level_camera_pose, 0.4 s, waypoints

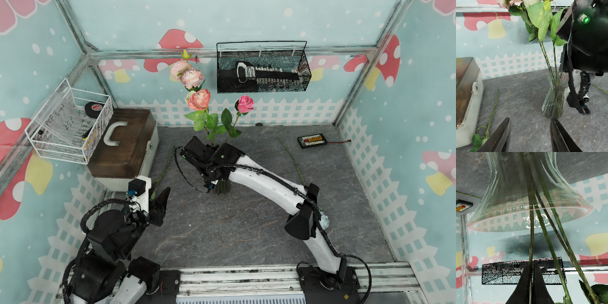R -11 621 493, 16 54 83, -95 -15 28, 3. L -190 576 311, 31 17 93, 95 0 -31, 38. Camera 889, 1 79 62, 100 -1 0
R497655373516554583405485528003 L452644328531517593595500469038

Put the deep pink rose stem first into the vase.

R499656373518555581405489529000 L452644328531517593595499469038
